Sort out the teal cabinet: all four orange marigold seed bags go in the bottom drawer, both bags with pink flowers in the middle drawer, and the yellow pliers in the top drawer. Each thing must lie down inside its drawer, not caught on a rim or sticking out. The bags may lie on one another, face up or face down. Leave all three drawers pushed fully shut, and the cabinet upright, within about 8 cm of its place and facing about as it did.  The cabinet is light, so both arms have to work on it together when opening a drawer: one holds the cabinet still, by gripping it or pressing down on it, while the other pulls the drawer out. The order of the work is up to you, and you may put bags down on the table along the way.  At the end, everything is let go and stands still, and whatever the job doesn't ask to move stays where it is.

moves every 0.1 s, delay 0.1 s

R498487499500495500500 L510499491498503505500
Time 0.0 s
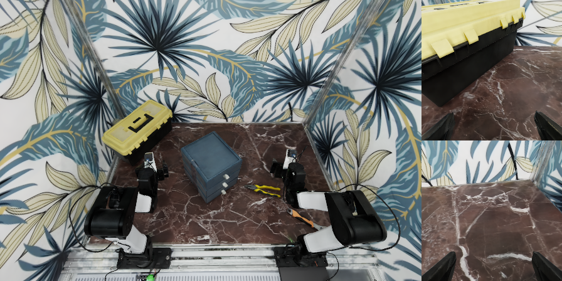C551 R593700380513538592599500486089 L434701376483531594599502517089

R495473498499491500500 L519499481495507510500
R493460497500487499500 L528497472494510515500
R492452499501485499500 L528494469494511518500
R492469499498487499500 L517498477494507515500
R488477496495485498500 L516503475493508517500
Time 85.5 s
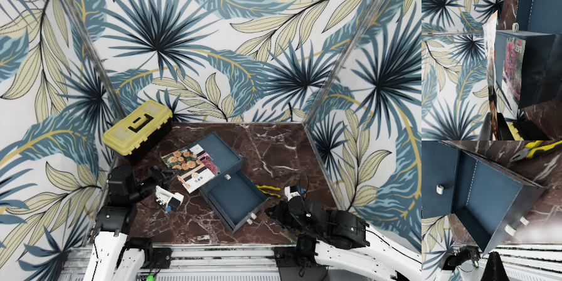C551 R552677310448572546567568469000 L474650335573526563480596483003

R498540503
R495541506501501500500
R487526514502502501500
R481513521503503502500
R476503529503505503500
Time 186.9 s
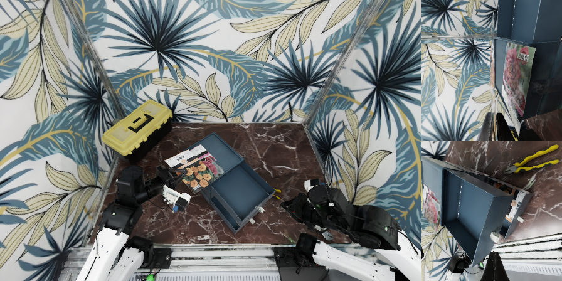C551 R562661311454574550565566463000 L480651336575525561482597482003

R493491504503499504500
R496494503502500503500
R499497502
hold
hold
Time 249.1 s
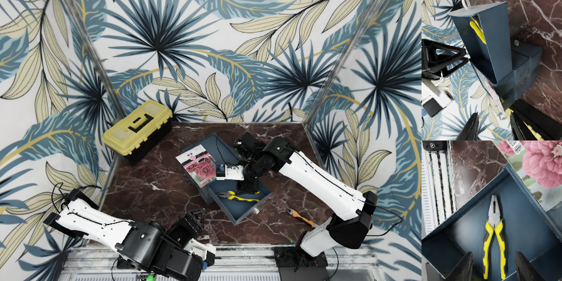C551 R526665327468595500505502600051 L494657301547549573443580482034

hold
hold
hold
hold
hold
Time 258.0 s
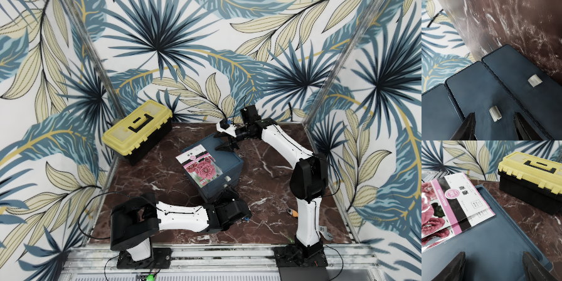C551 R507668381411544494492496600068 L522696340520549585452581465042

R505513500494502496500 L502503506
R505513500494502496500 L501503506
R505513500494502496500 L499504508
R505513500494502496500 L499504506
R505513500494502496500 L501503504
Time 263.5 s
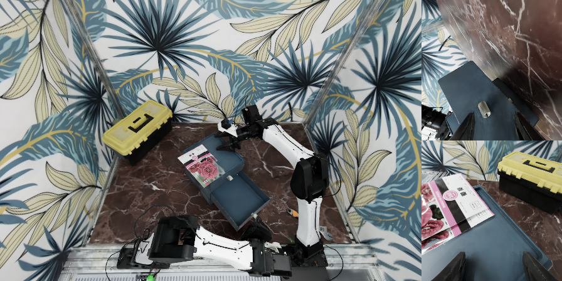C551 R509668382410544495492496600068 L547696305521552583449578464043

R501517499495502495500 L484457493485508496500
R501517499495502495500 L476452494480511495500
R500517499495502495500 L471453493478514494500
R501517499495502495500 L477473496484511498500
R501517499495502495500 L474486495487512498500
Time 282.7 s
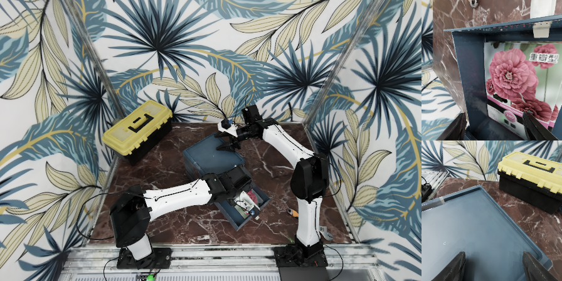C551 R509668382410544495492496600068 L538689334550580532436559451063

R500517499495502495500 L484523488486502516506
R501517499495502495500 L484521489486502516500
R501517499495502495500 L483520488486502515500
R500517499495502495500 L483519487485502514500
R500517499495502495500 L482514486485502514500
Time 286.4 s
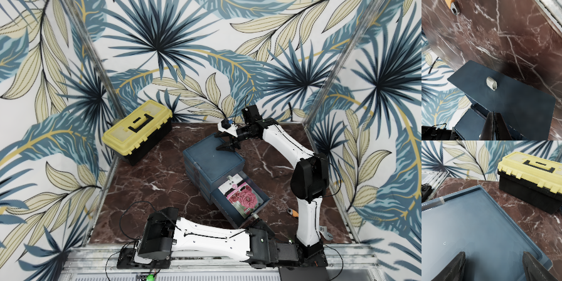C551 R509668382410544495492496600068 L544686302520572566431558457000

R501517499495502495500 L512508524521485481500
R501517499495502495500 L504505528518488483500
R500517499495502495500 L492498533513492487500
R501517499495502495500 L488491535509494489500
R501517499495502495500 L483481541507495490500
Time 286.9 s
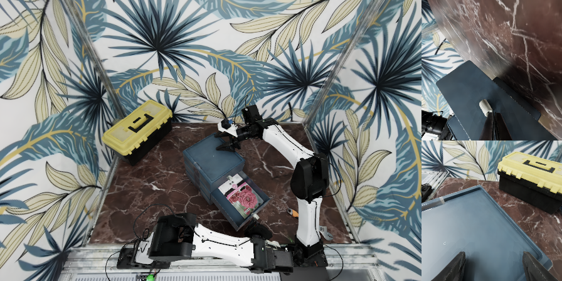C551 R509668382410544495492496600068 L545698309518555581444573462000

R501517499495502495500 L481473543506497490500
R501517499495502495500 L485474536506498491500
R501517499495502495500 L485477536505498492500
R500517499494502495500 L484481535504499493500
R501517499495502495500 L487483531504499493500
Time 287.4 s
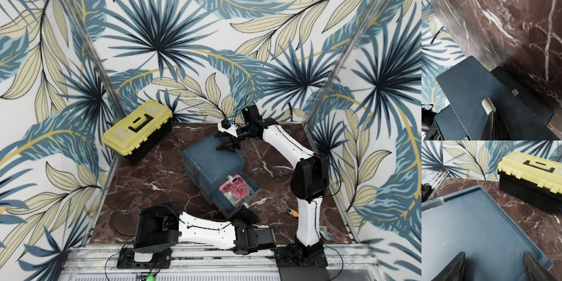C551 R509668382410544495492496600068 L536696322517553583447576462000

R501517499495502495500 L485483534503499493500
R501517499494502495500 L484484535503500494500
R500517499495502495500 L487484531503500493500
R501517499495502495500 L485484534503500493500
R501517499495502495500 L485484534504501493500
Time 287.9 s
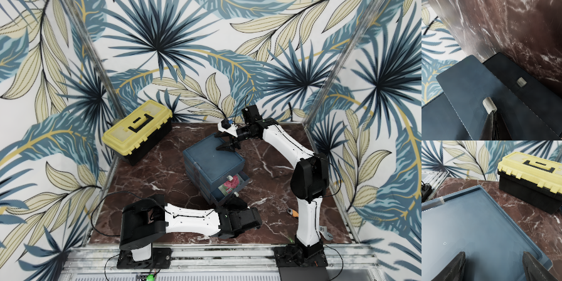C551 R509668382410544495492496600068 L527696333516553583447576462000

R500517499495502495500 L489484529504501493500
R501517499495502495500 L492484525504501493500
R501517499495502495500 L495484521504501493500
R501517499495502495500 L495484521503501493500
R500517499495502495500 L494484522503500492500
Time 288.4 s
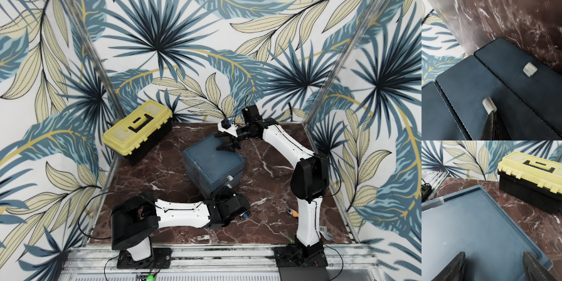C551 R509668382410544495492496600068 L520696342516553583447576462000

R500517499494502495500 L497484518504499493500
R501516498494502495500 L496484518505497493500
R500516498494502495500 L496484517505495494500
R500516498494502496500 L495485516505495493500
R500516497494502496500 L501484504505494494514
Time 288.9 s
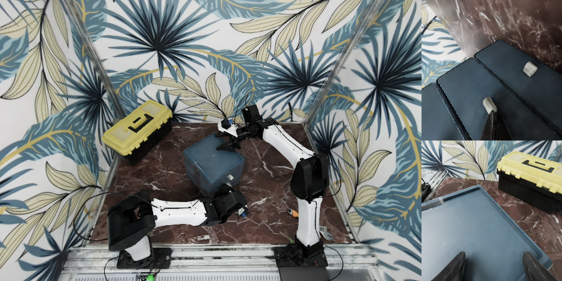C551 R509668382410544495492495600068 L521696343521555581446575463000

R500516497494502496500 L508484493506494494511
R500516497494501495500 L506482478506494494528
R500516497494501495500 L503480467505495494519
R500516497494501495500 L499483465503496495510
R500516497494501495500 L488479468502495495515
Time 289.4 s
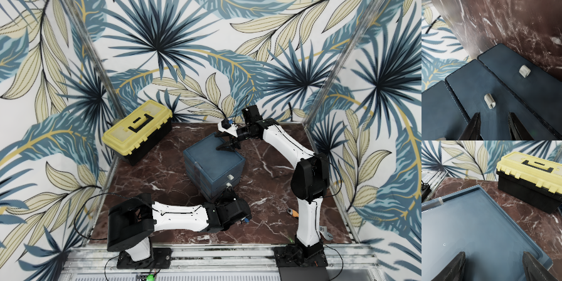C551 R509668382410544496493495600068 L522694336521552583447577464030

R500516497494501495500 L480476469503495495515
R500516497494501495500 L479478474503495496509
R500516497494501495500 L474480474502496497509
R500516497494501495500 L467484474502495500509
R500516497494501495500 L470488480502496501505
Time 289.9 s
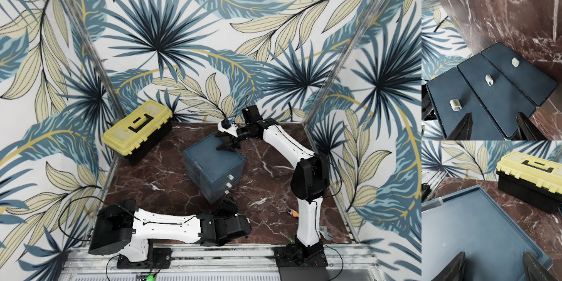C551 R509668382410544496493495600068 L518687324522551583451580464050

R500516497494501495500 L468486481502496500506
R500516497494501495500 L464486482502496500505
R500516497494501495500 L461484479503496500507
R500516497494501495500 L462483479503497500505
R500516497494501495500 L470488487503496501500
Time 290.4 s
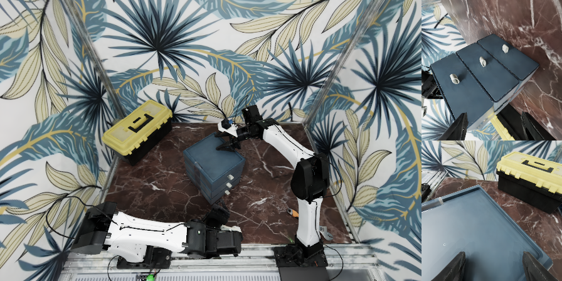C551 R509668382410544496493495600068 L508682315522551583452580463060

R500516497494501495500 L473489491503496501505
R500516497494501495500 L477487492504496500505
R500516497494501495500 L480484491504498499500
R500516497494501495500 L484483494504498497500
R500516497494501495500 L487483497504498497500
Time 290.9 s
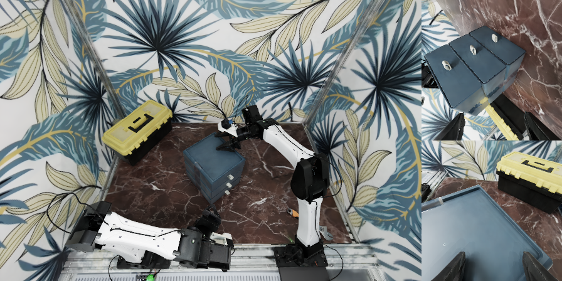C551 R509668382410544496493495600068 L500681310519552583449578463066

R500516497494501495500 L489483497504498497500
R500516497494501495500 L491484496504498497500
R500516497494501495500 L491484496503499497500
R500516497494501495500 L491484497503499497500
R500516497494501495500 L490484497504499497500
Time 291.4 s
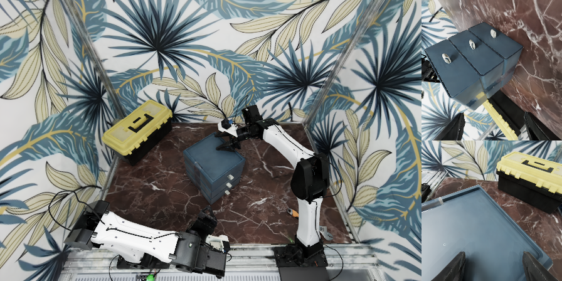C551 R509668382410544496493495600068 L497679308519552583450578462066

R500516497494501495500 L493485498504499497500
R500516497494501495500 L495487499504499497500
R500516497494501495500 L497488501504499497500
R500516497494501495500 L499488501504500497500
R500516497494501495500 L500488501504500497500
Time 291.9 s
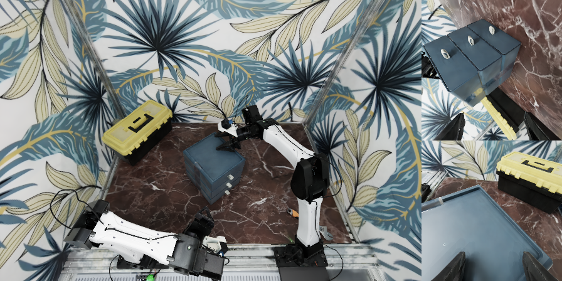C551 R509668382410544496493495600068 L495679307518552583451578462066

R500516497494501495500 L500488501504500497500
R500516497494501495500 L500489501503500497500
R500516497494501495500 L500493501
R500516497494501495500 L500496501
R500516497494501495500
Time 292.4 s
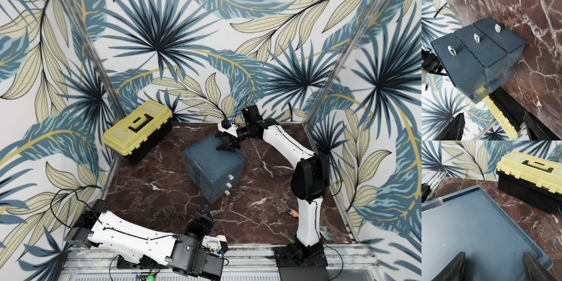C551 R509668382410544496493495600068 L495676307519549585453581464066

R500516497494501495500
R500516497494501495500
R500516497494501495500
R500516497494501495500
R501502494497501497508
R503488490500501498508
R504474488504501499512
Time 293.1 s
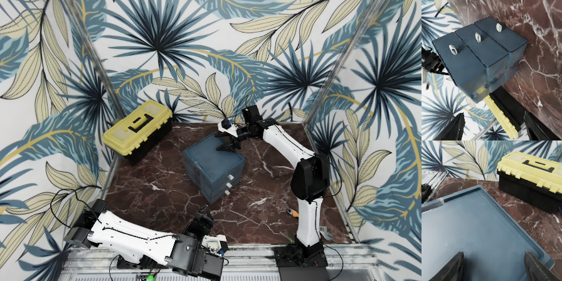C551 R509668382410544495493496600071 L495675307519549585453581464066

R505460487508501501508
R503448486511500504510
R501439487515499507506
R497440491516497510500
R494444494516496511500
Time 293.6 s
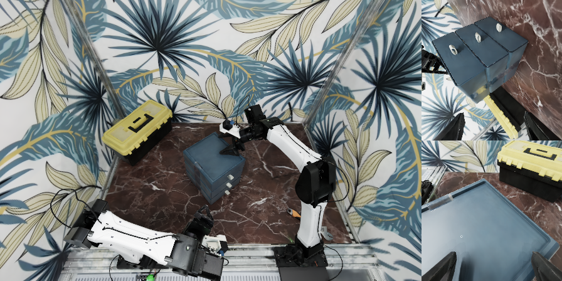C551 R513666378415552498497500600088 L495675307519549585453581464066

R492449496515495512500
R491452497515495512500
R491452498515495512500
R491452498516495512500
R491453498515495512500
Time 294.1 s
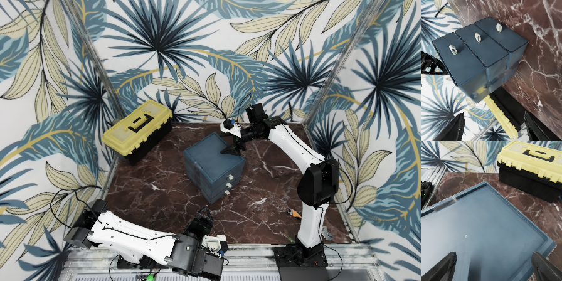C551 R514664377415552499498499600088 L495675307519549585453581464066

R491459499513495511500
R492471500510496509500
R494487501505497505500
R496500501
R498505501
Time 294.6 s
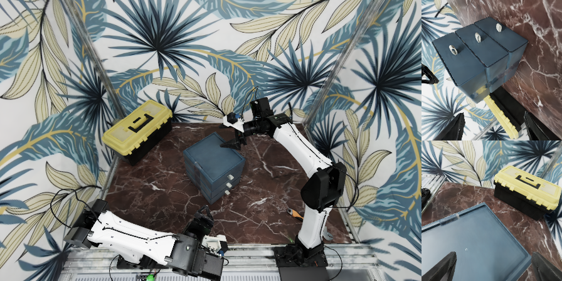C551 R512651377410543502496486599088 L495675307519549585453581465066

R498506501
R498506501
R499506501
R499506501
R499506501
R499506501
R499506501
R499504501
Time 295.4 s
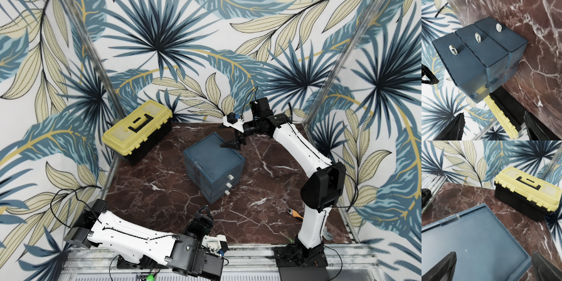C551 R512652377410543502495485599088 L495675307519549585453581465066

R500502500
hold
hold
hold
hold
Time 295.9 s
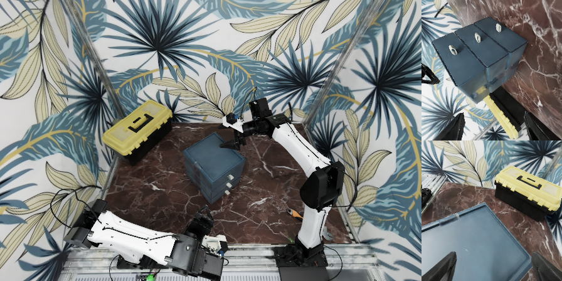C551 R511652377410543501495486599088 L495675307519549585453581464066

hold
hold
hold
hold
hold
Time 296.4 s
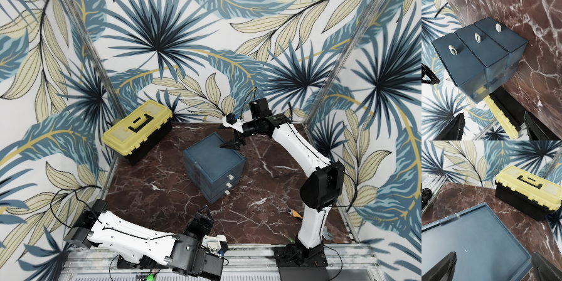C551 R512653377410543501495486599088 L495675307519549585453581464066

hold
hold
hold
hold
hold
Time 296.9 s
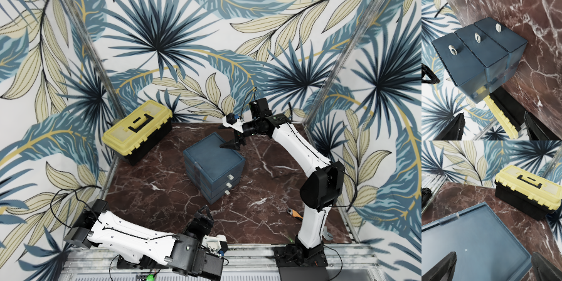C551 R512653377410543501495486599088 L495675307519549585453581464066

done
